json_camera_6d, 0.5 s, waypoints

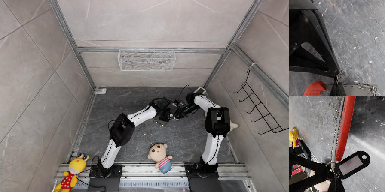R 227 163 895, -76 55 35, 61 39 69, 2. L 192 161 888, 58 39 72, -29 92 -27, 2. Camera 905, 1 -63 -78
{"right": {"position": [0.227, 0.163, 0.895], "rotation": [-0.249, -0.737, 0.629, 0.605, 0.388, 0.695], "gripper": 0.002}, "left": {"position": [0.192, 0.161, 0.888], "rotation": [0.764, 0.055, -0.643, -0.292, 0.918, -0.269], "gripper": 0.002}}

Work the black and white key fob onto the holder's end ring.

{"right": {"position": [0.228, 0.174, 0.891], "rotation": [-0.266, -0.691, 0.673, 0.616, 0.415, 0.670], "gripper": 0.000}, "left": {"position": [0.197, 0.145, 0.884], "rotation": [0.748, 0.064, -0.661, -0.276, 0.935, -0.223], "gripper": 0.000}}
